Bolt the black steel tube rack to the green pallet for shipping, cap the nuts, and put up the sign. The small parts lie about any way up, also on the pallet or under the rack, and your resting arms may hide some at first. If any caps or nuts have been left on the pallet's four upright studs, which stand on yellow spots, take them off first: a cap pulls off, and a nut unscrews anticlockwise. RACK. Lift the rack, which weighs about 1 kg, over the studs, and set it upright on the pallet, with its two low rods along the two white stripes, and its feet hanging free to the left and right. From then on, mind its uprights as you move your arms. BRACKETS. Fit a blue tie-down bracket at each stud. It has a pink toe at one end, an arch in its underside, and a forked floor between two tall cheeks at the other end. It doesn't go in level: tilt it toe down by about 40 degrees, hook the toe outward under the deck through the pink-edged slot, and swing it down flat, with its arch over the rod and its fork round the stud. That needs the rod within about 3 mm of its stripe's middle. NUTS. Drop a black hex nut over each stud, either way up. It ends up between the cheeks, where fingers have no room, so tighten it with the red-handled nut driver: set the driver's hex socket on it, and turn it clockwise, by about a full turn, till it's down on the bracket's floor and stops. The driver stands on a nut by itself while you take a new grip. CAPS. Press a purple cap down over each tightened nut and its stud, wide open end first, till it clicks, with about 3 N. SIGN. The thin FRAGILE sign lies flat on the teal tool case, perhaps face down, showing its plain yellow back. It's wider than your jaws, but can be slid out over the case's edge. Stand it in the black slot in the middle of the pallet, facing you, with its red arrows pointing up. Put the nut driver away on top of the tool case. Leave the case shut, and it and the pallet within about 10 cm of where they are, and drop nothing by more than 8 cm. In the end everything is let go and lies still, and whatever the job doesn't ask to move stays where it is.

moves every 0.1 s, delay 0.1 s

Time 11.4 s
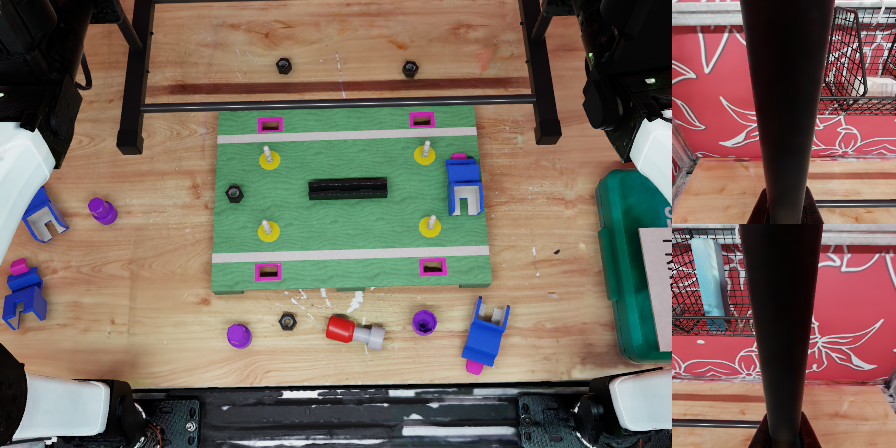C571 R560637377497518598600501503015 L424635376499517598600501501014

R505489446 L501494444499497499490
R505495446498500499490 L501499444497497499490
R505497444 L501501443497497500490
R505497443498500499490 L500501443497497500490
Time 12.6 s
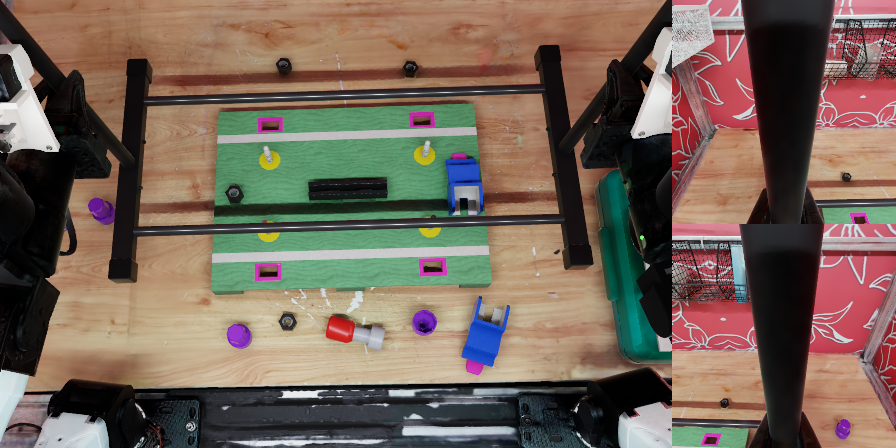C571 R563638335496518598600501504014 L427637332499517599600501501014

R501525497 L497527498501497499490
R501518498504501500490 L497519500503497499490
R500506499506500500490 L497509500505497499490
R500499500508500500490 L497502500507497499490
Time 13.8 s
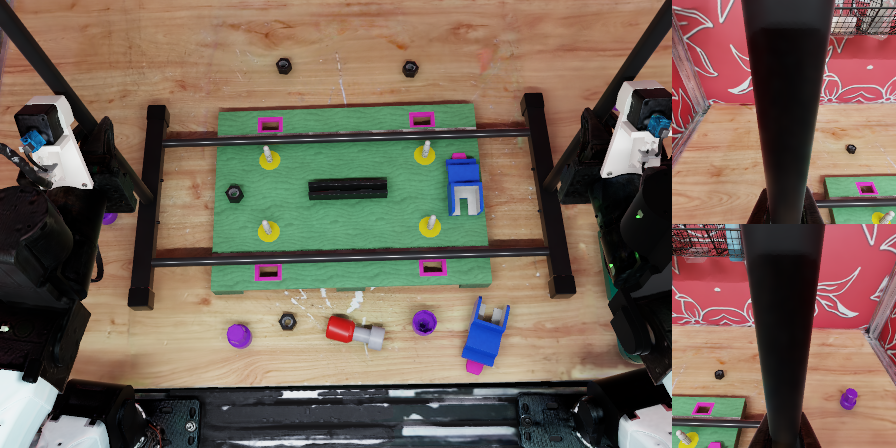C571 R563655334496522597600501504014 L427653331499521598600501501014

R500489500505500500490 L497491500504497500490
R500491500504500500490 L497492500503497500490
R500494500 L497495500502497500490
R499497500 L497499501
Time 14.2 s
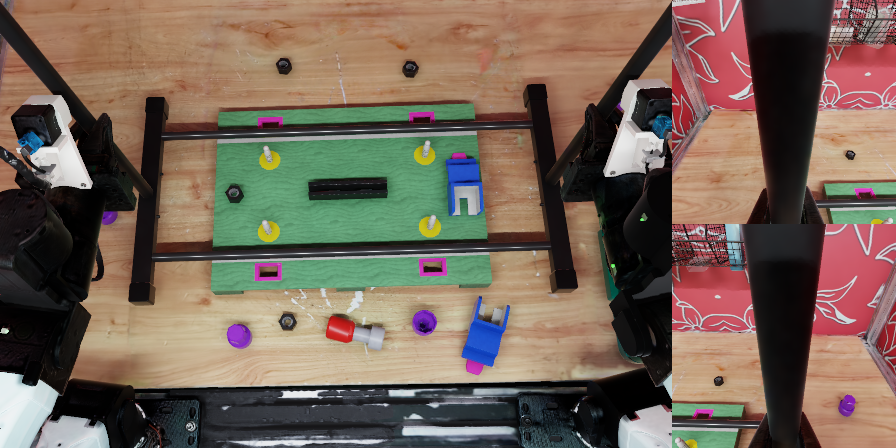C571 R564652334497519598600500503014 L427651331499518598600500501014

L496501501
L497502501
L497502500
L497502500
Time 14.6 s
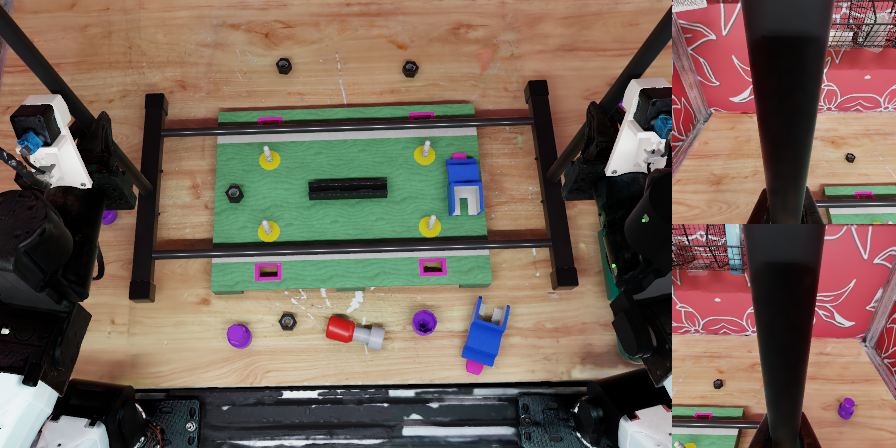C571 R564652334497518598600500503014 L427650331499517599600501501014

L497502501
L497502501
L497502501
L497502500
L498502500
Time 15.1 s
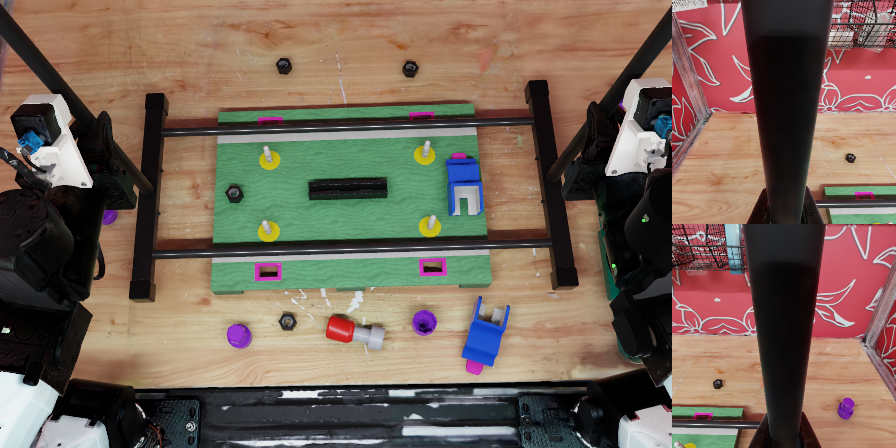C571 R564652334497518598600500503014 L428651332498517599600501502014

L498502500
L498502500
L498502500
L498502500
L498501500
L498501500
R499502500 L498503500
R499504499 L499504500500500500490
R499506499501500500490 L499506499
R499509499 L499509499
R499510498 L498511499501500499490
R499506499502501498490 L498510499
R499499499503501498490 L499506500503500498490
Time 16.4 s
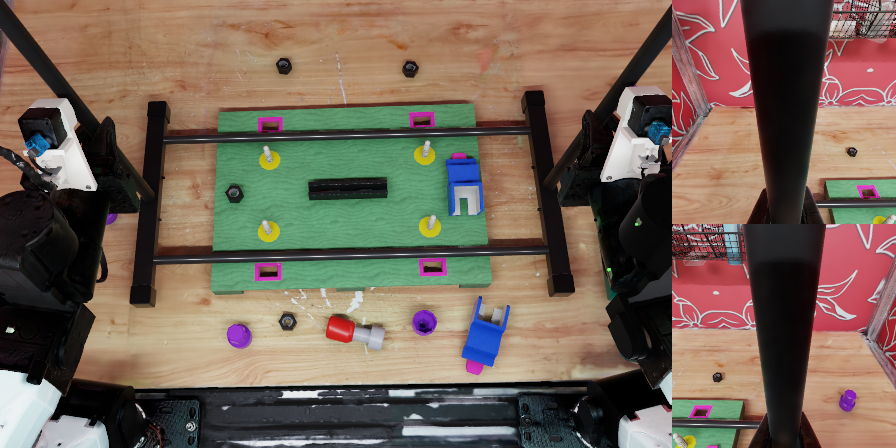C571 R564656334497519598600501503014 L427654331498519598600501502014

L499506499
L500504499
L500502499
hold
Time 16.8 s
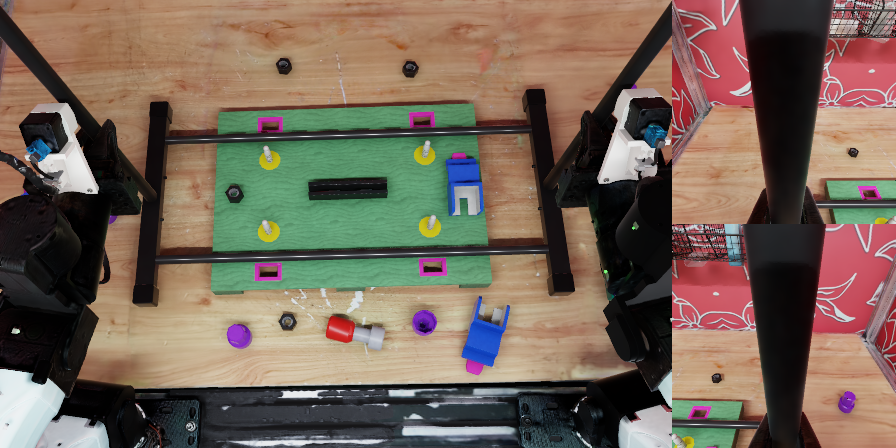C571 R563655334498519598600500503014 L427655331498518598600500502014

hold
hold
hold
R501498501
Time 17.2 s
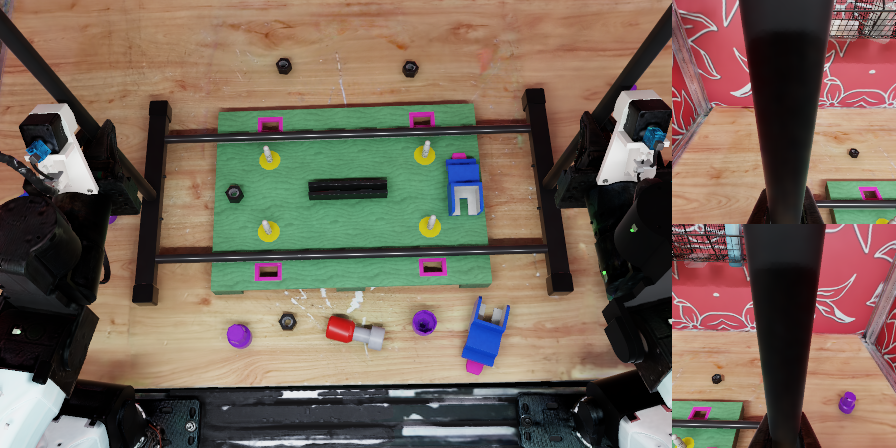C571 R563656334498518598600500503014 L427655331497517598600500503014

R501498501
R502499501
R502499501
hold
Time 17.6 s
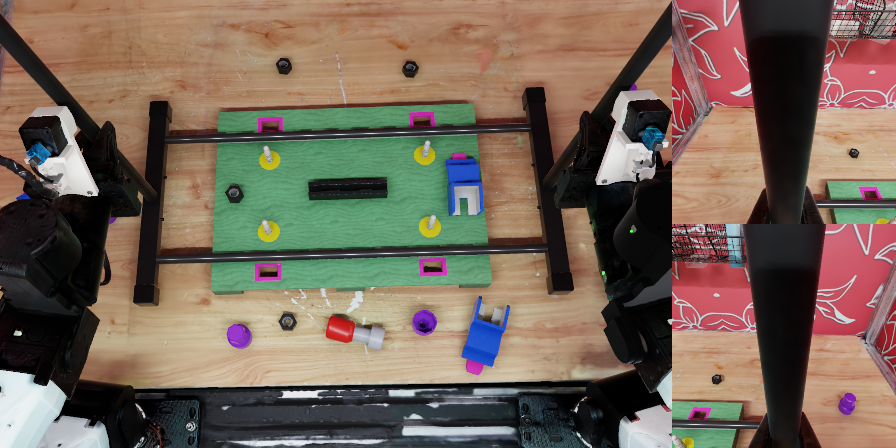C571 R563655334498518598600499503014 L427656331497517599600500503014

hold
R500499500500500500536 L501499500501501500536
R500499500500500500536 L501499500501501500536
R500505500498499499525 L502502500499502500525
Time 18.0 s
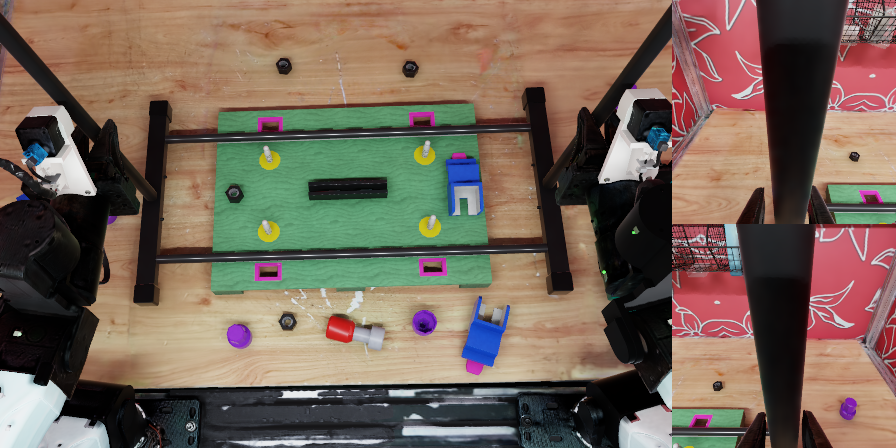C571 R563648334499507600600505501049 L426651331496510599600498504048

R498527500489498494500 L505515501493503501500
R497538500484498493500 L505520501491502502500
R496538499484497493500 L505518500492502501500
R496537498485497493500 L504516500493502501500
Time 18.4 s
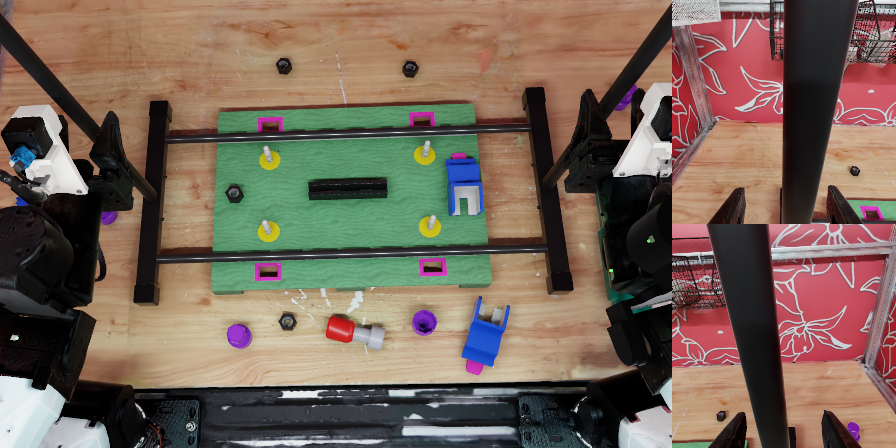C571 R564645334499503600600506500049 L425651331496509599600498504049

R497533497486498494500 L503512499495501501500
R498529497488498495500 L503507499497501501500
R499525497490499496500 L502504499
R500520498492499497500
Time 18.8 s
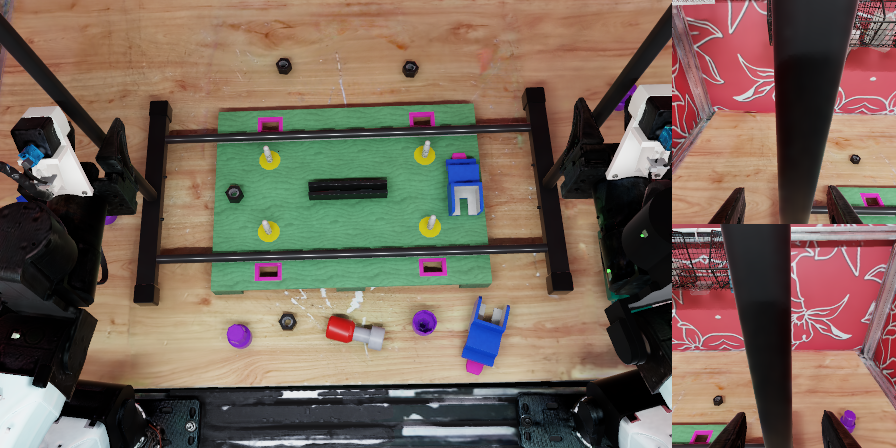C571 R564649334498510600600502501049 L426654331497515599600499503049

R500515498494499499500
R500509499497500500500
R500504500
R501501500
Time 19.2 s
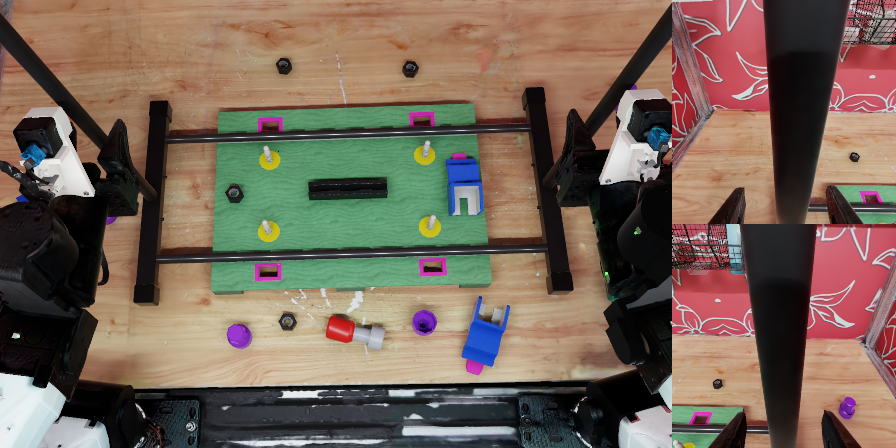C571 R563654333497516599600500503049 L426654331497515599600499503049

R501498500
R501497500
R500497501
R500498501
R500497500
R500497500
R500497500
R501498501
R501498501
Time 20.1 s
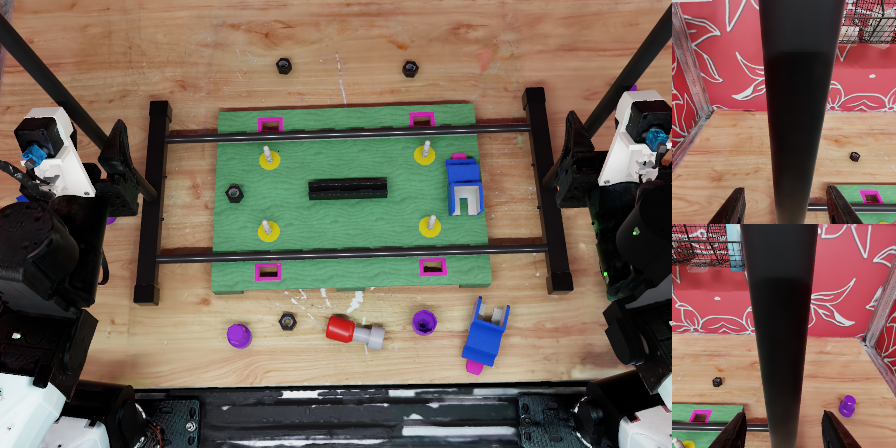C571 R563654333497516599600500503049 L426655331497515599600500503049

hold
hold
hold
hold
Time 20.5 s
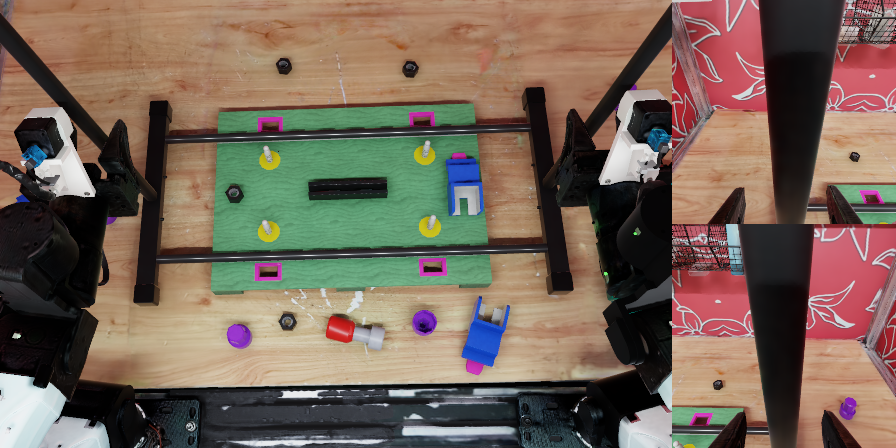C571 R563654334497515599600501503049 L426655331497515599600500503049

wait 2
R501504492497500499500 L500504491497500500500
R502506484496500498500 L499507481495500500500
R503511475493501497500 L500503475496500500500
R504513469492501497500 L499497473499500499500
R499521464486499496500 L499503482
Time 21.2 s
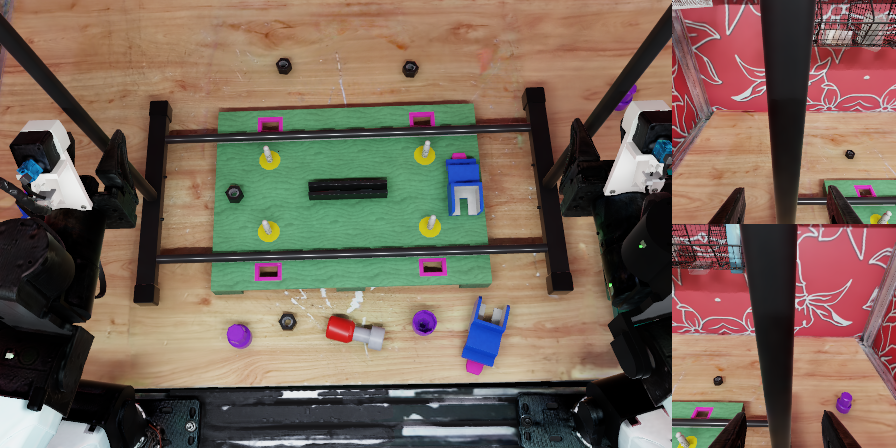C571 R564653329498515599600500502049 L427652326499512599600499501049

R496529461480498496500 L497509491496498500500
R485536462467494495517 L498514498494498500500
R479535464457491494517 L497512499495498500500
R474530473451491493509 L497509499496499500500
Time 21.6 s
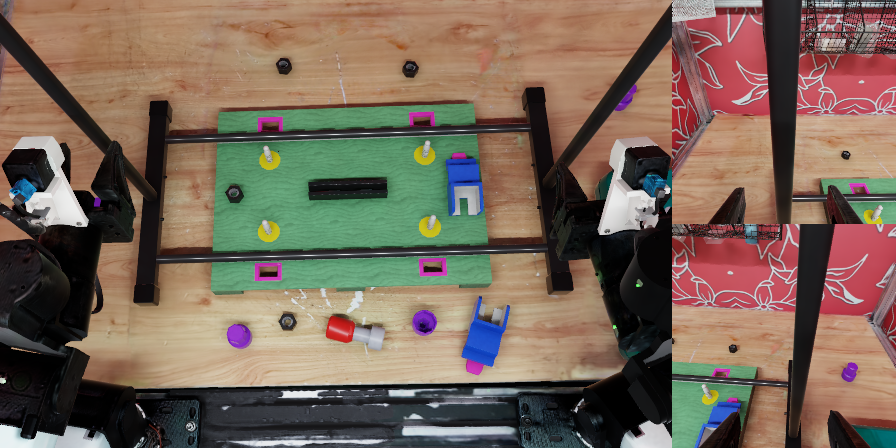C571 R559658319491531595600499509061 L427651323499511599600500501049

R471534480446492491500 L497508499496499500500
R469539486444494491500 L498506499497499500500
R469537488445497491500 L499504499
R473533491447502493500
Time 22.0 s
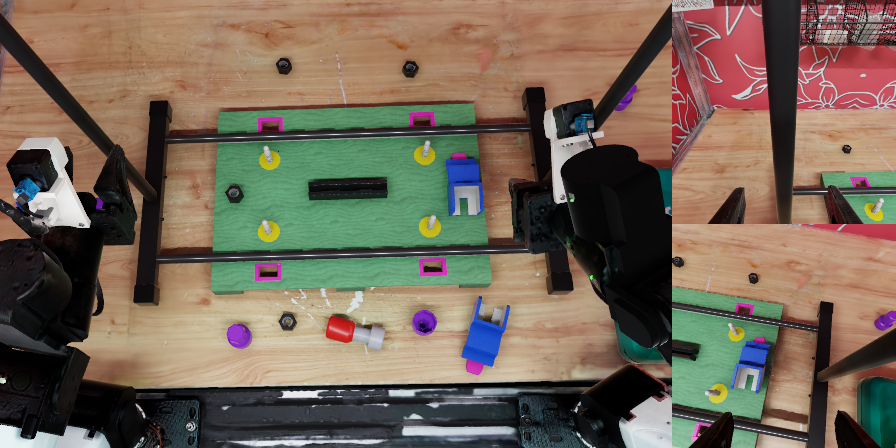C571 R547667319491579561598496519066 L427653322499515599600500501049

R474530493449506494500
R476528504453511498500
R478530512456515499500
R487535510466514500500
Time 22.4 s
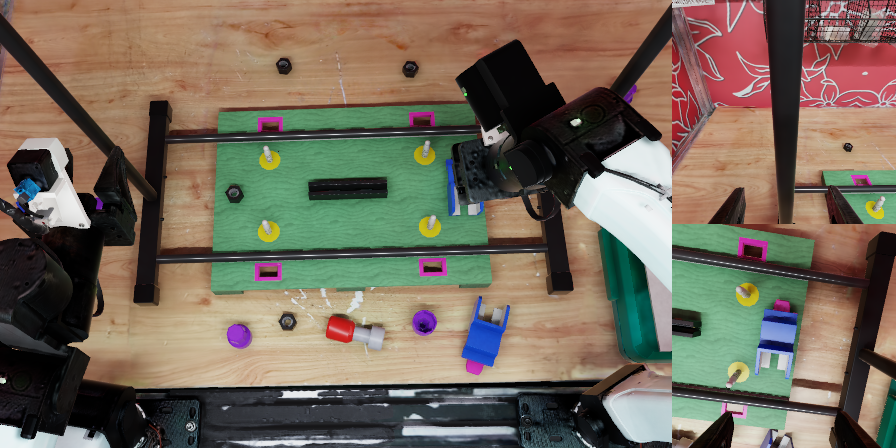C571 R536677327499598521599499512066 L427653322498515599600500502049

R494538504474512500500
R501532489482508500500
R503524487488504500500
R503513488493502500500
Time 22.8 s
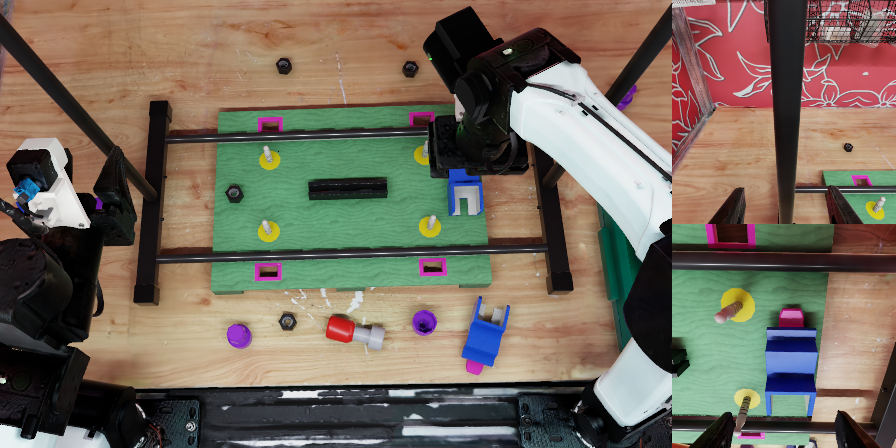C571 R533688331500600504600500503066 L427653322498515599600500502049

R504508489494501499500
R504503491495501499500
R504501491495500499500
R504502490494500499500
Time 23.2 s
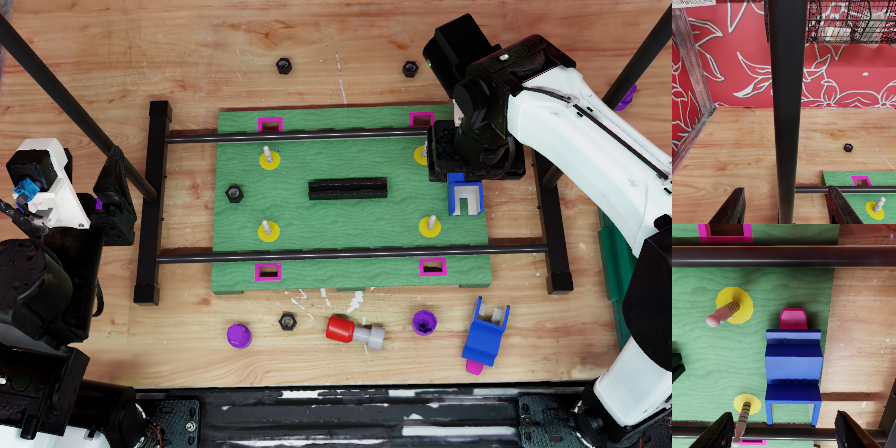C571 R533691331499600503600501502066 L427653322498515599600500502049

R504502489494500498500
R505501489494500498500
R504501491495500498500
R503501494496500499500
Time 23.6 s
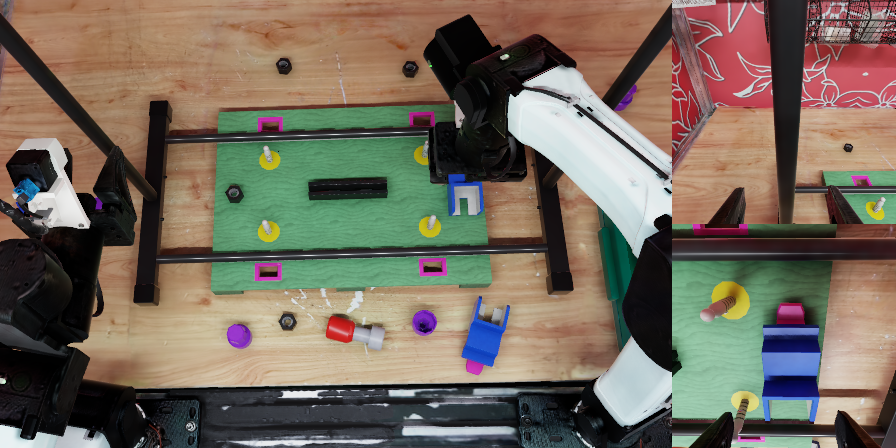C571 R534691329500600500600500501066 L427653322498515599600500502049

R501501497
hold
hold
R499498502
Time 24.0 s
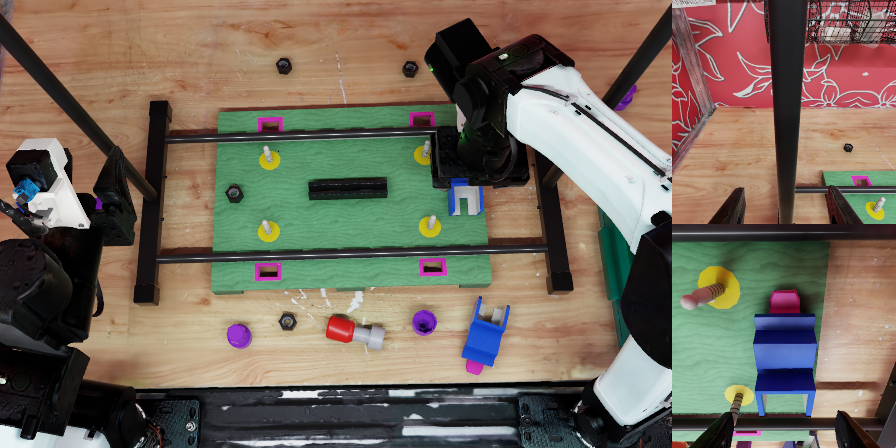C571 R535691328501600497600499501066 L427653322498515599600500502049

R499498502
R499498502
R499498502
R499498502
R499499502
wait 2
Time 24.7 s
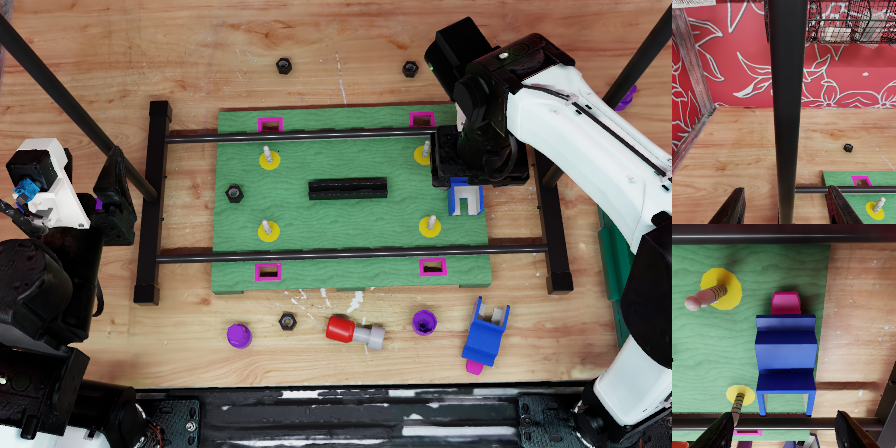C571 R534691328501600498600499501066 L427653322498515599600500502049

hold
R499507502502500500500
R498514504502500501500
R499522503
R500528499
R501528498
R501525498499500499500
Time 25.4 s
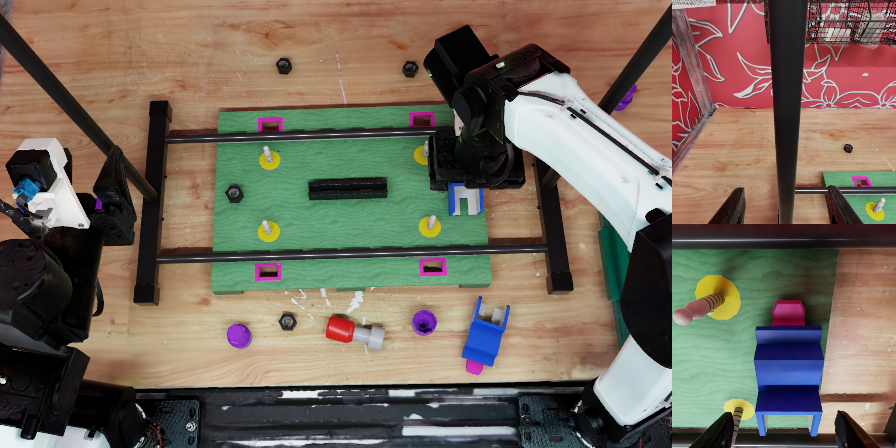C571 R534697328500600499600500501066 L427653322498515599600500502049

R501518499
R500512499
R501508498
R501507497
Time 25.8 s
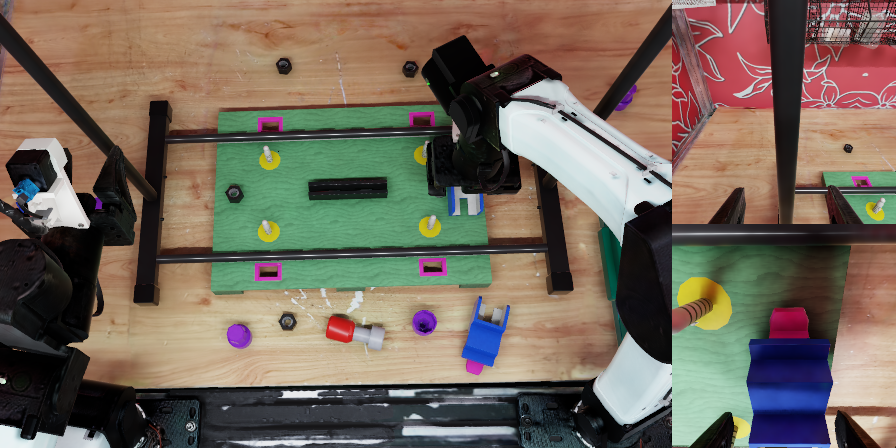C571 R534699329500600499600500501066 L427653322498515599600500502049

R501507496
R501507496
R501506497499499500464
R501504498499499500464
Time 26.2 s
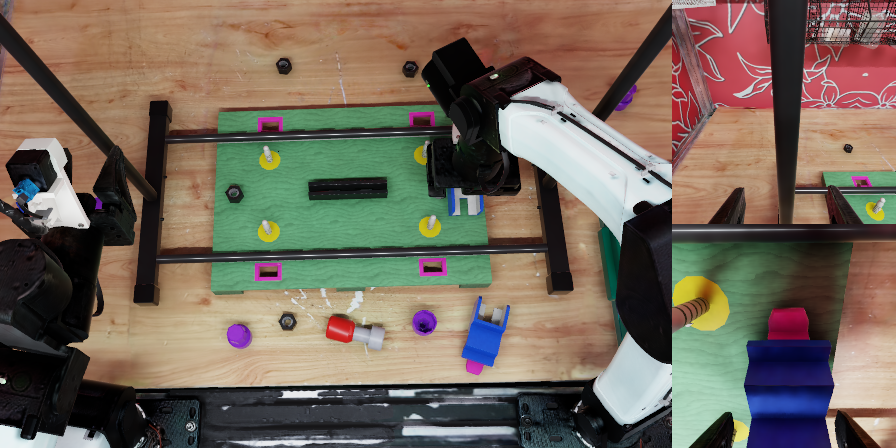C571 R534701328500600499600500501049 L427653322498515599600500502049

R500502499500500500481
R500502499500500500489
R500502499500500500489
R500502499500500500489
R501502499
R501502498
R501497498
R501493497
R492493498
R483493499
R477493500
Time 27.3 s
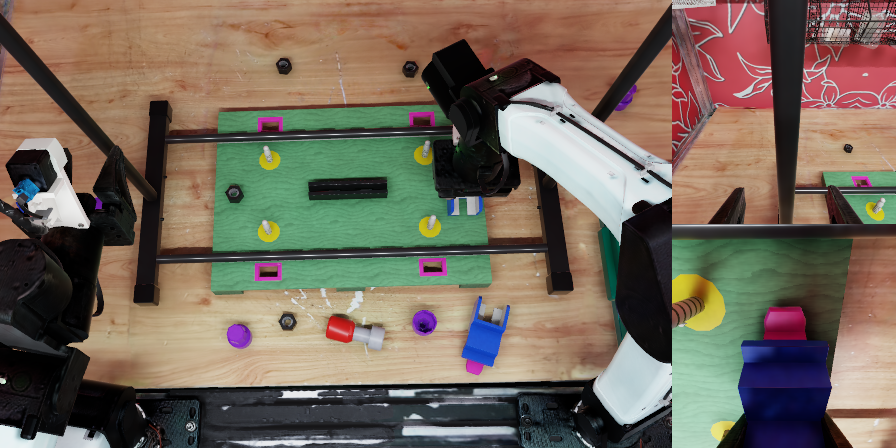C571 R534701328501600499600499501042 L427653322498515599600500502049

R471493501
R478496500
R487500500
R493500500
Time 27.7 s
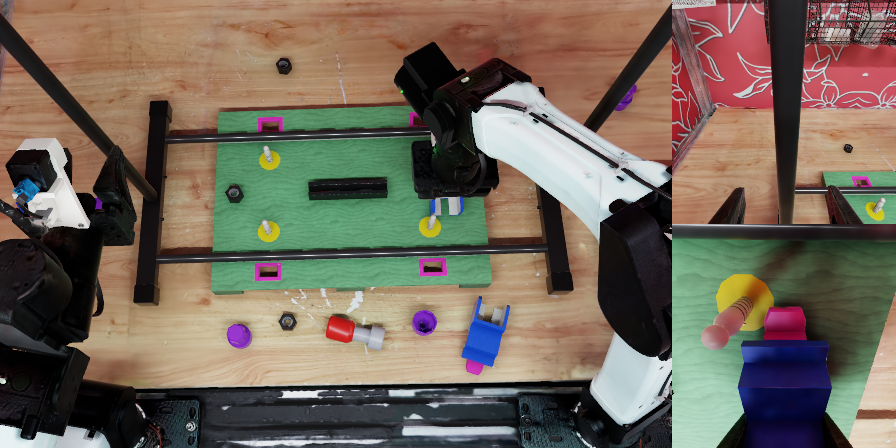C571 R528701328501600499600499502042 L427653322498515599600500502049

R494499500
R494499500
R495499501
R495499501
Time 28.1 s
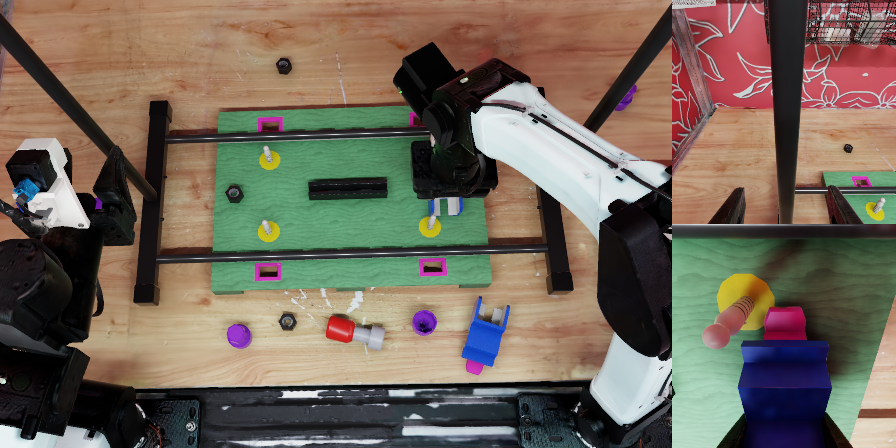C571 R528701328501600499600499502042 L427653322498515599600500502049

R495499501
R495499501
R495499501
R496499501
R497499500
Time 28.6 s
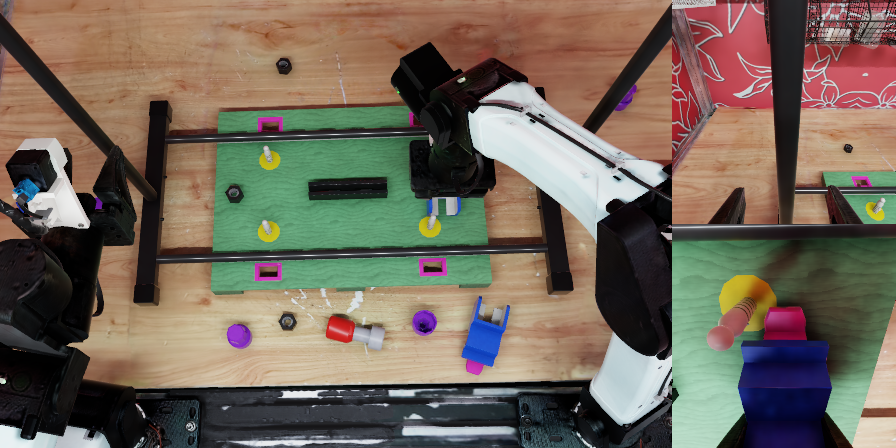C571 R527701328501600499600499500042 L427653322498515599600500502049

R498499500
R498499500
R498500500
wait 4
R500500500500499500521
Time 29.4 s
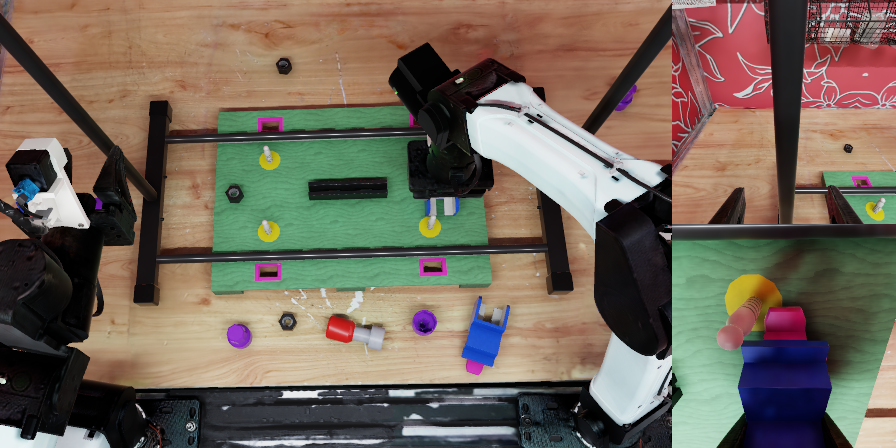C571 R527701328501600499600499500042 L427653322498515599600500502049

R500500500500500500521
R501499500500500500515
R504498501
R505498501
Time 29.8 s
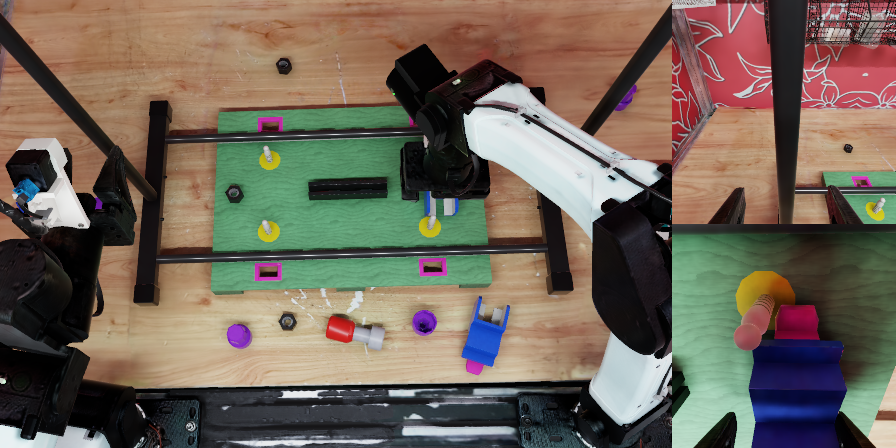C571 R525701328499600498600501501061 L427653322498515599600500502049

R504498501
R506490498499500498500
R507482495498500497500
R506468499500500498500
R505459503502500498500
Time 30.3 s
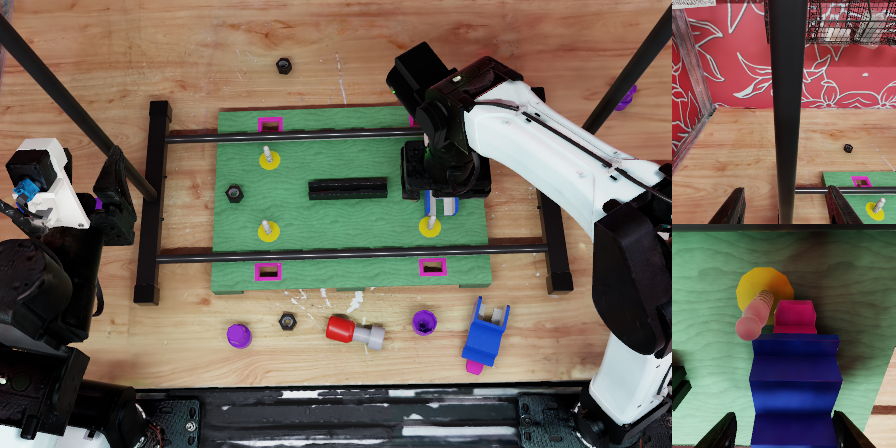C571 R525699328500600497600500501061 L427653322498515599600500502049

R504460510516499495500
R504465516528498492500
R503469510544498491500
R497471507555499492500
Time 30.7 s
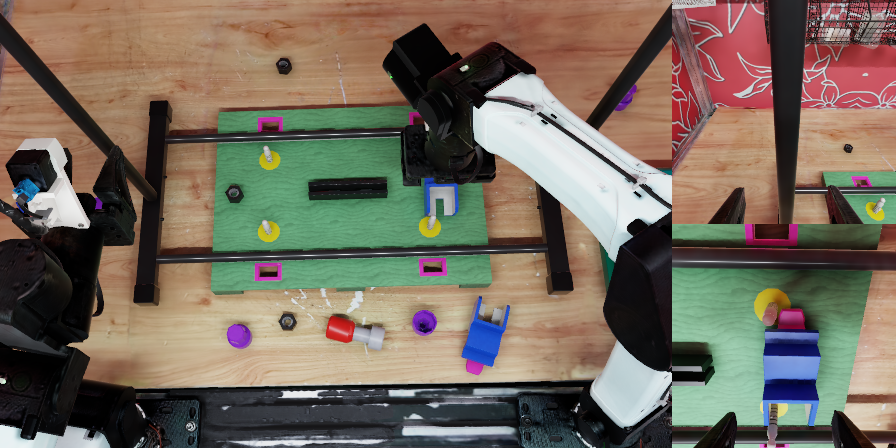C571 R525690330503599512600497504061 L427653322498515599600500502049

R497473500561503498500
R495469502564506506500
R497472500561509514500
R498472496557510521500
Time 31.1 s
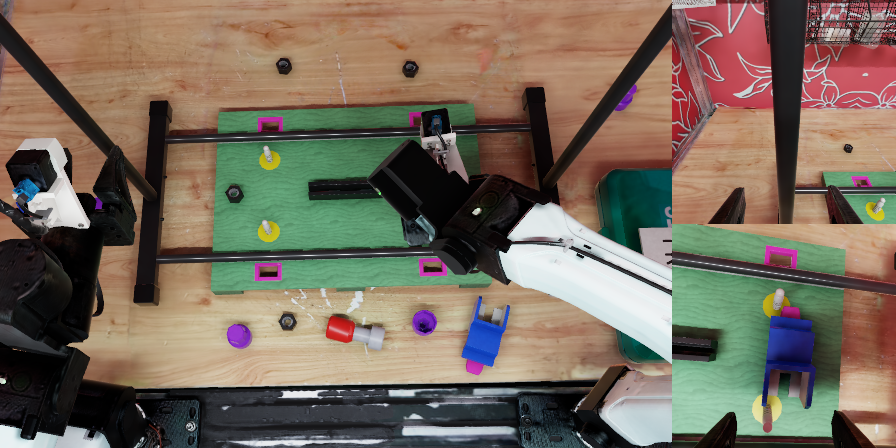C571 R525688321504582557599488509061 L427653322498515599600500502049

R498481501543509521500
R498489506531507520500
R500496515518507513500
R505504517510505506500
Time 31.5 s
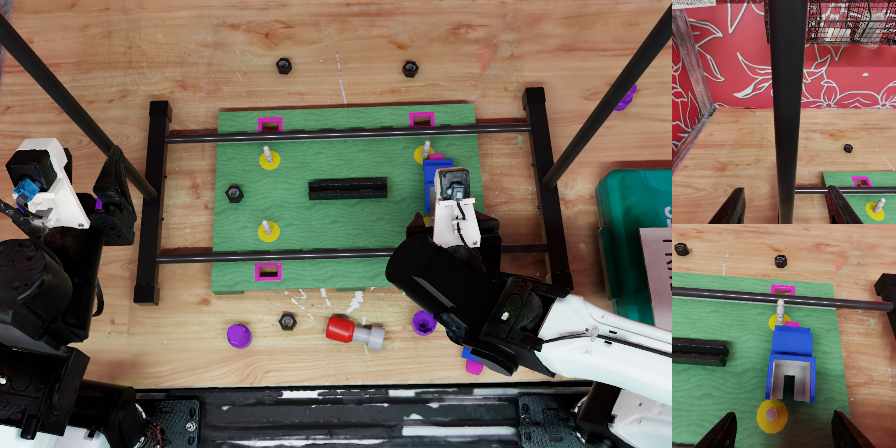C571 R526690317496558581600498506061 L427653322498515599600500502049

R504501515507504503500
R505499511505504502500
R502496506505503502500
R502494505505503503500
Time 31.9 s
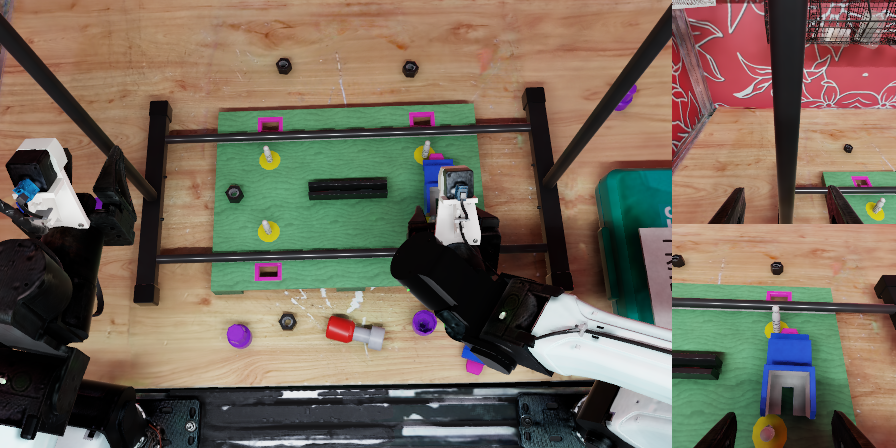C571 R526692320496555583600500504061 L427653322498515599600500502049

R503495505504503502500
R504495504504503502500
R504497503503502501500
R504498502502502500500
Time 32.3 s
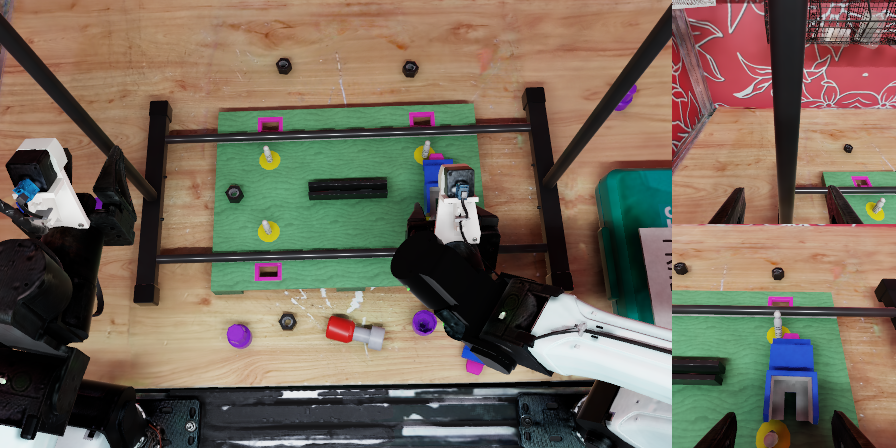C571 R526692320496553584600502504061 L427653322498515599600500502049

R503498502
R501498501
hold
hold
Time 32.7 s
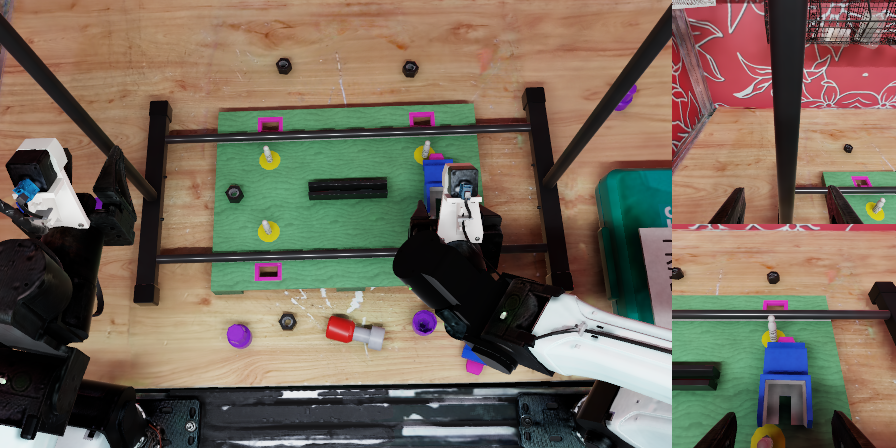C571 R527691321498552585600501502061 L427653322498515599600500502049

hold
R497502505501500502500
R495504510502501503500
R495510516502501502500
R496516518
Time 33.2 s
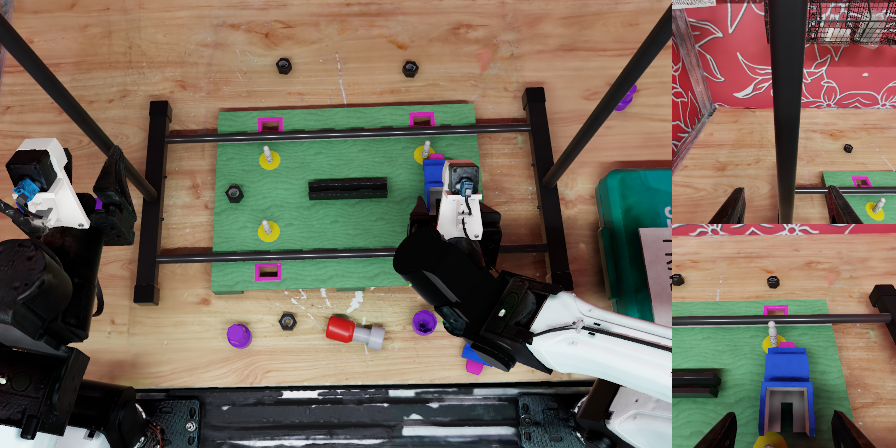C571 R526691323498551586600503501061 L427653322498515599600500502049

R497517517
R496517514499498501500
R495516511498497501500
R495516508498497500500
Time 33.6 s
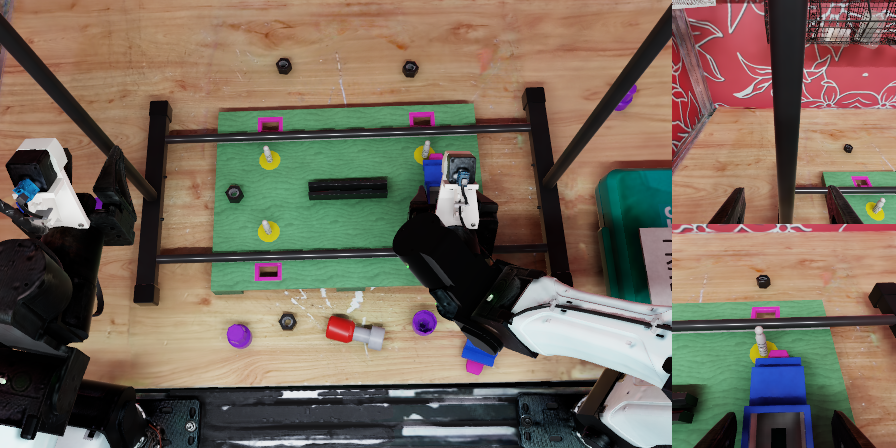C571 R528697329502550586600501497061 L427653322498515599600500502049

R494512504498497501500
R494508501498497501500
R494505500498497502469
R495505499498497501469
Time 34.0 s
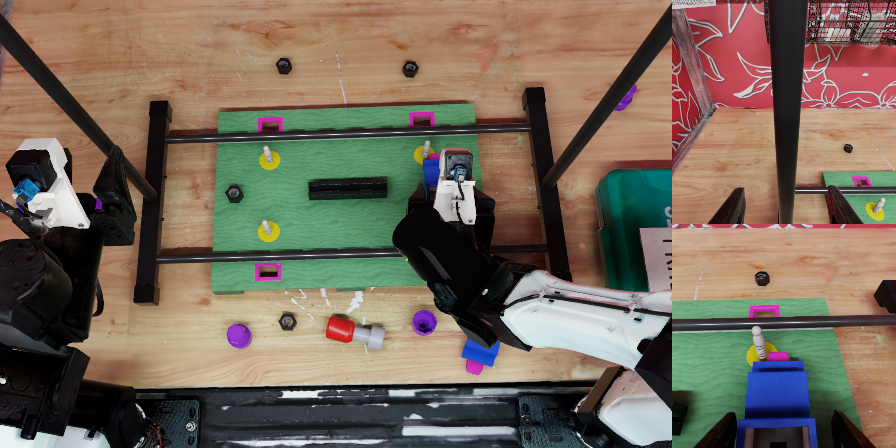C571 R528699330502550587600500498055 L427653322498515599600500502049

R495506499498497501482
R496506499498497501489
R496506499498497501489
R497506498498498500489
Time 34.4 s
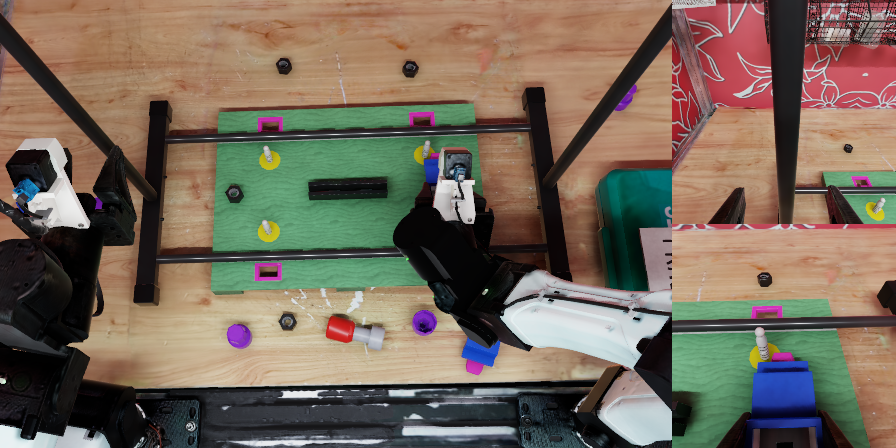C571 R527699330501550587600501499042 L427653322498515599600500502049

R498505498
R499505498
R503501495495499497490
R506496492493499494490
R508482492493499494490
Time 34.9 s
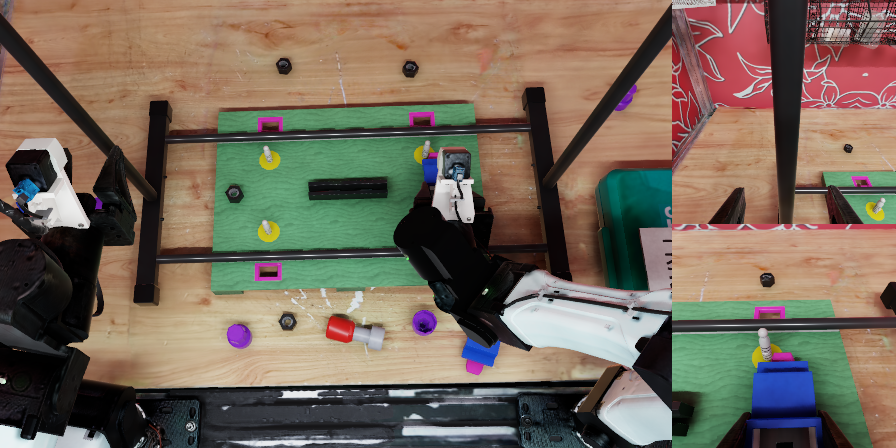C571 R527699330500550586600501500042 L427653322498515599600500502049

R508469491494499494490
R507463494493500493490
R505462497491500493490
R505470503479500489490
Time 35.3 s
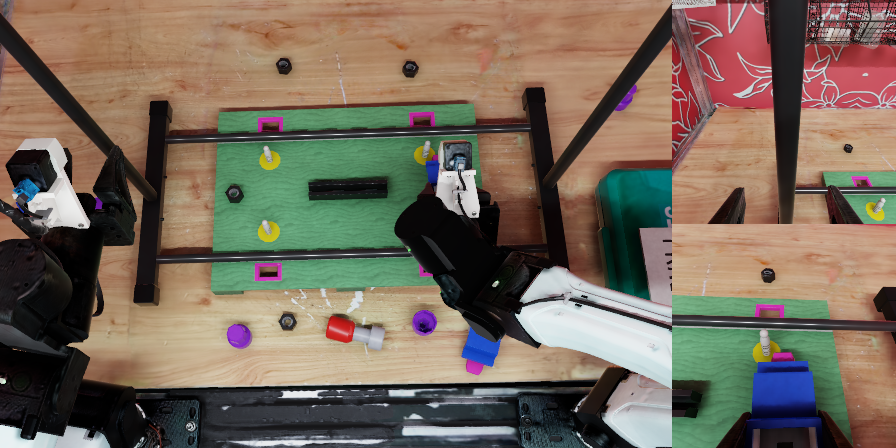C571 R527691328500558581600496503042 L427653322498515599600500502049

R506478507468500486490
R504481513462501486490
R504487511458500487490
R506492506456500490490
